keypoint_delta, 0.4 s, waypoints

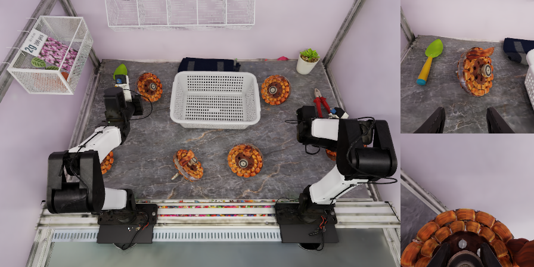R 516 778 418, 94 33 0, 25 -71 -66, 31. L -268 712 588, 0 44 90, 100 -4 3, 44. Camera 872, -1 86 51, 100 2 0

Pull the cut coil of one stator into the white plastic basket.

R456453524514443520499480569 L518448513544517471555517500
